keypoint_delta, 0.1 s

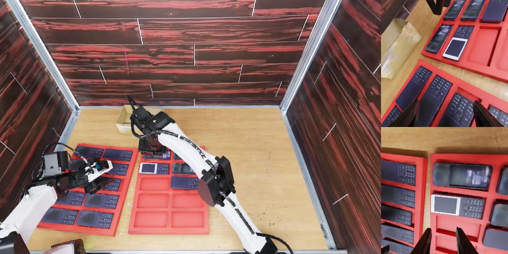R -166 735 471, -26 95 18, 96 26 5, 29. L -324 753 392, 59 61 52, 41 34 -85, 65. Camera 879, -1 77 63, 100 1 0

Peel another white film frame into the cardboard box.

R492554502520513476531505472 L500500500498499504502502496
